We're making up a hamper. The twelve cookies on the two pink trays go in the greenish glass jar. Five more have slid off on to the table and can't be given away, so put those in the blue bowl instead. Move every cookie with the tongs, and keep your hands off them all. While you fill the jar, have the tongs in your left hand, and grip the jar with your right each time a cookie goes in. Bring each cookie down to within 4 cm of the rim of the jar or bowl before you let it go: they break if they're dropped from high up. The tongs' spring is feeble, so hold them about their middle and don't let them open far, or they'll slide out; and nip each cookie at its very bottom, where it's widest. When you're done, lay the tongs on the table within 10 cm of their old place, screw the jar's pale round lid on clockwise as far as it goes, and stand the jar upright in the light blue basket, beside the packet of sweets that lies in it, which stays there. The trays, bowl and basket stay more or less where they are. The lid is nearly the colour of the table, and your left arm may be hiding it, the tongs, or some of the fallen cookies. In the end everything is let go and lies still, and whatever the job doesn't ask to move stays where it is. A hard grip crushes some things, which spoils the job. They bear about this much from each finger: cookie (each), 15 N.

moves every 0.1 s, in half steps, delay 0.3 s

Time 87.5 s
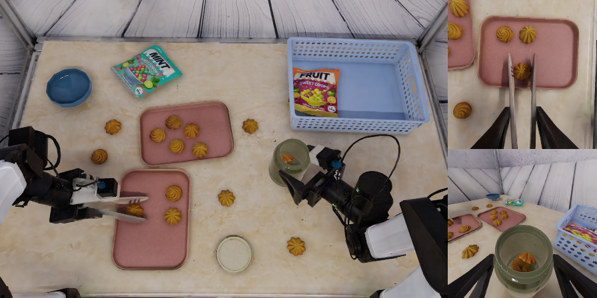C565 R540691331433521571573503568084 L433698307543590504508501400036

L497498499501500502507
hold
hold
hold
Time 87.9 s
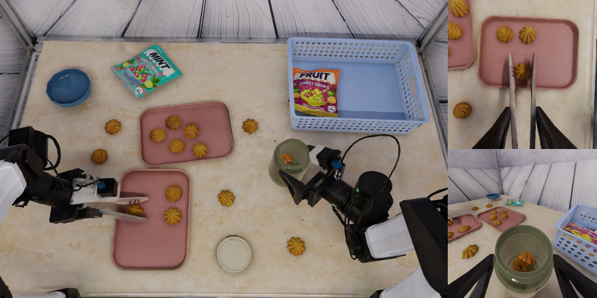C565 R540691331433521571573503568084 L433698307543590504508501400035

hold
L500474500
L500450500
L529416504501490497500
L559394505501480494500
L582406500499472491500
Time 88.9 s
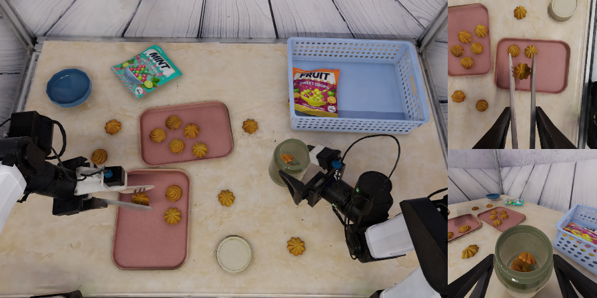C565 R540691331433521571573503568084 L440683308542590510513505401035

L573456522503464486500
L589448527507464485500
L564456529509468489500
L561458536512464489500
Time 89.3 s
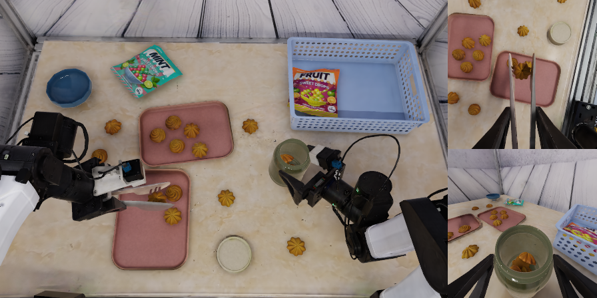C565 R540691331433521571573503568084 L451679305543589511527499404035

L568458539512462489500
L583452540517462489500
L566454540517468489500
L565452545518464488500
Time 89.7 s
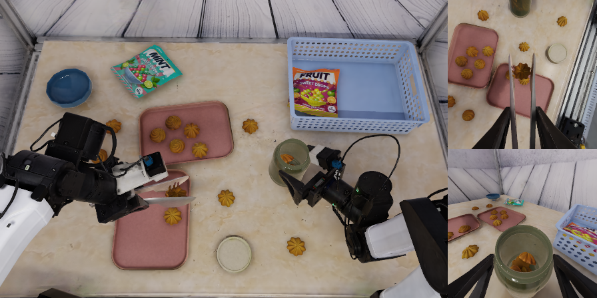C565 R540691331433521571573503568084 L462675305544588515539497408035

L572450548518460488500
L590446547520460486500
L573452547519466485500
L572458552517466486500
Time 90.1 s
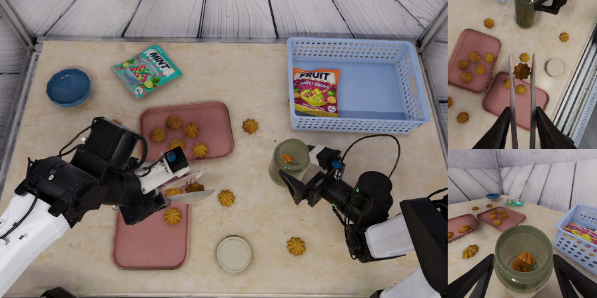C565 R540691331433521571573503568084 L472672305542588521549497413035

L576458555515468487500
L594452557518470488500
L580454550519478485500
L577454552517480486500
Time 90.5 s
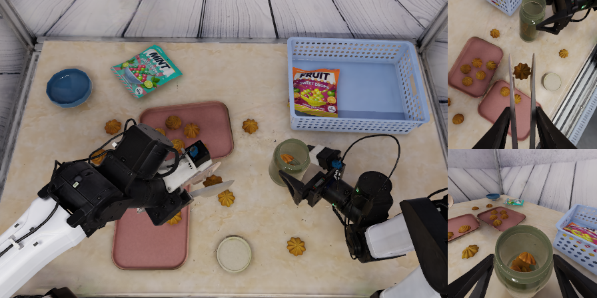C565 R540691331433521571573503568084 L483669306541587528560499420035

L580454554515484487500
L596452558515488490500
L577462545513492491500
L574468541513492491500
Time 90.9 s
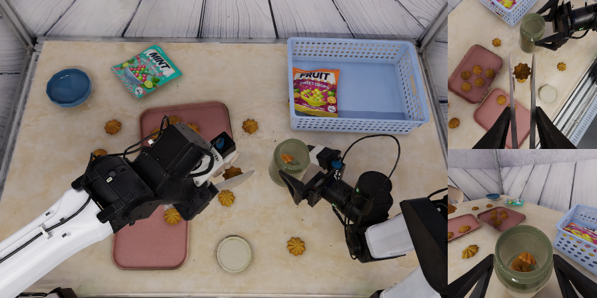C565 R540691331433521571573503568084 L494666309539586533565499424035

L575470543512492492500
L592470546512494492500
L579474541512494492500
L565484535510494493500
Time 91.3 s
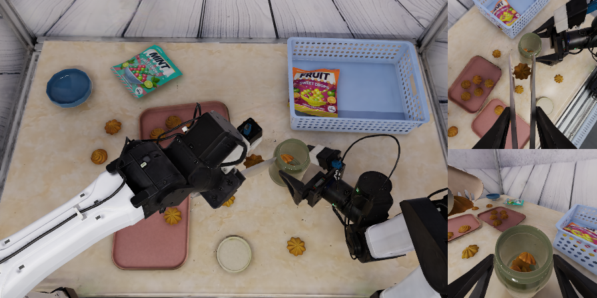C565 R540691331433521571573503568084 L505663313539585535567500425035

L554490533510494493500
L555490535510494493500
L553492532510496493500
L549488529512496492500
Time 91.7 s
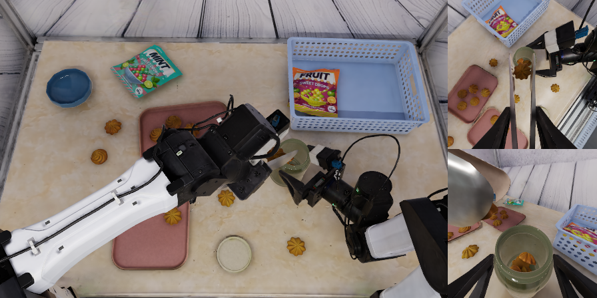C565 R540691331433521571573503568084 L516662316539585535567500426035

L541486528512496492500
L535488527512496492500
L530492526510496490500
L530496526510496490500
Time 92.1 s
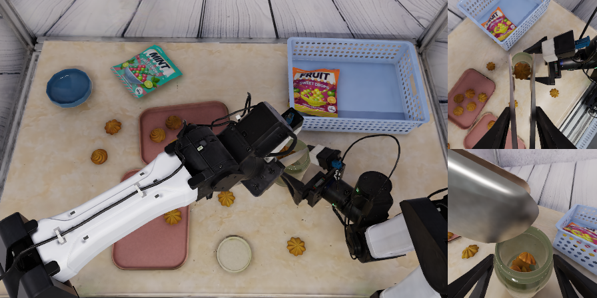C565 R540691331433521571573503568084 L521664318539585535567500426035

L530500526510496490500
L532502526510496490500
L530500526512496492500
L527498522512496492500
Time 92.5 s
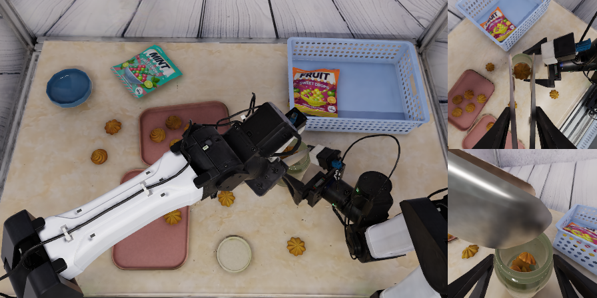C565 R540691331433521571573503568084 L523665318539585535567500426035

L525494522512496492500
L523492523510496490500
L523492523510496490500
L523492523512498492500
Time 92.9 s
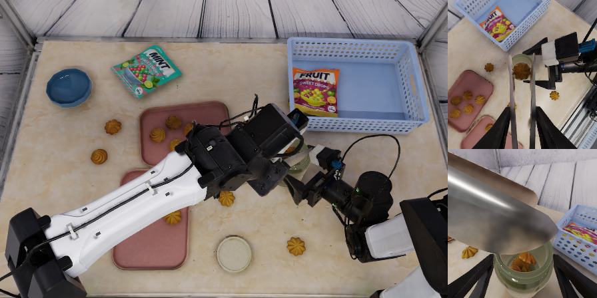C565 R540691331433521571573503568084 L524666319538585535568500426035

L520492523512498492500
L516494516508498494500
L511494509505500494500
L505496504
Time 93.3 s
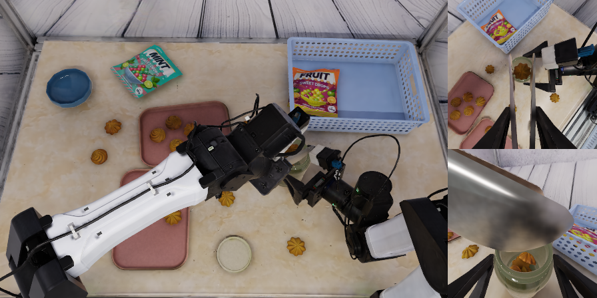C565 R540691331433521571573503568084 L525666320539584537568501427035

hold
hold
L498502497
hold
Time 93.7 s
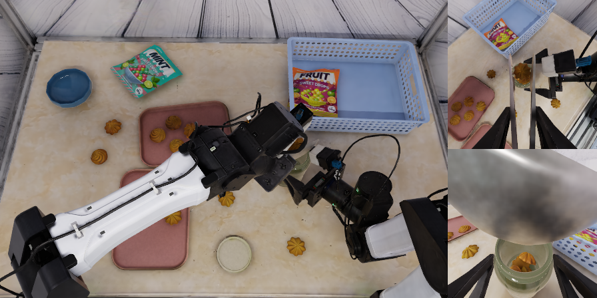C565 R540691331433521571573503568084 L527665322542581541569501427035

hold
hold
hold
hold
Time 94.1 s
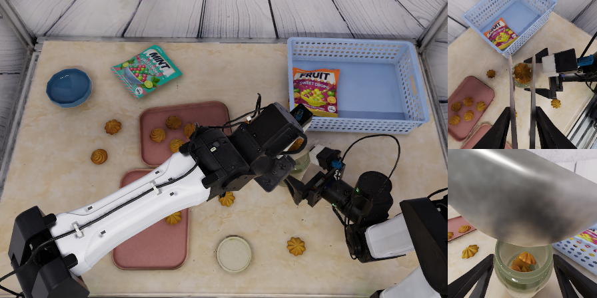C565 R540691331433521571573503568084 L527665322541582540569501427035

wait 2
L505498497
L511496495
L513496494
L512496497
L510496500
L507496503
L505496504
L505496504
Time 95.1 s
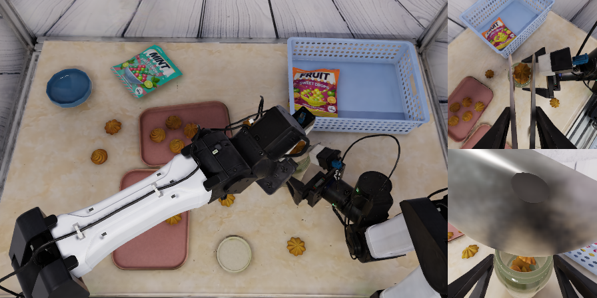C565 R540691331433521571573503568084 L528666321542582540568501426035

L505496504
L505498504
L504498502
hold
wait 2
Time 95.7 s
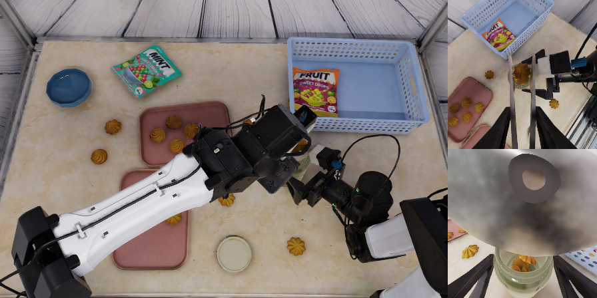C565 R540691331433521571573503568084 L528665321542581540568501427035

hold
hold
hold
L498500501501500502514
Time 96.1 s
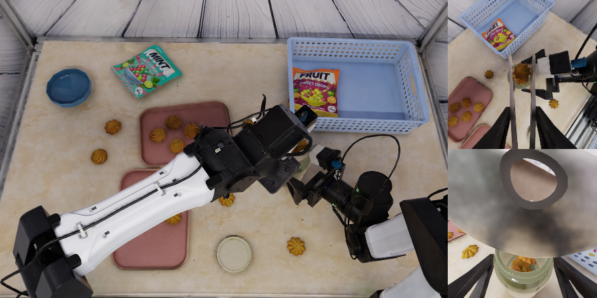C565 R540691331433521571573503568084 L528665321542582540568501427035

L498500501501500502505
hold
L500502500500500500495
hold
hold
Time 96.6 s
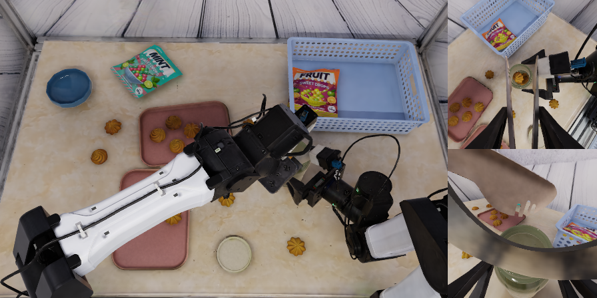C565 R540691331433521571573503568084 L528665321542582540568501427043

hold
L483484507
L467466513
L441464516
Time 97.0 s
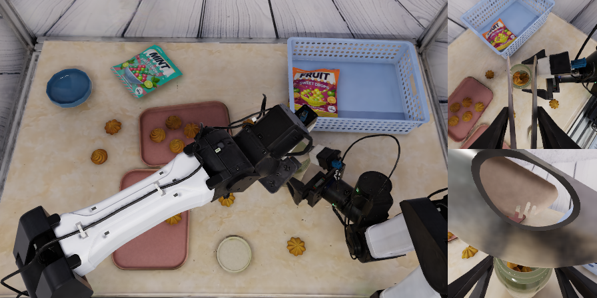C565 R540691331433521571573503568084 L528665321542582540568501427041

L418460518
L399462516
L416466504
L423478497501506497500
L424492491499508498500
